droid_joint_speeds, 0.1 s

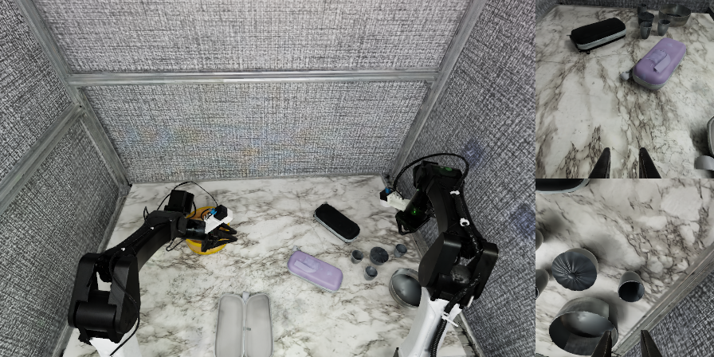R joints -20 121 117 -85 0 -52, 383 -442 142, 1 -1 -100, 54 -84 1, 22. L joints -8 110 78 -34 60 62, 387 100 142, 7 -89 -45, -100 -9 2, 21. Camera -64 19 864, 69 -4 -72, -5 -100 1

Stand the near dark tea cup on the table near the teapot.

[0.00, 0.01, 0.01, 0.00, -0.01, 0.00, 0.76, 0.00, 0.00, 0.00, 0.00, 0.00, 0.00, 0.76]
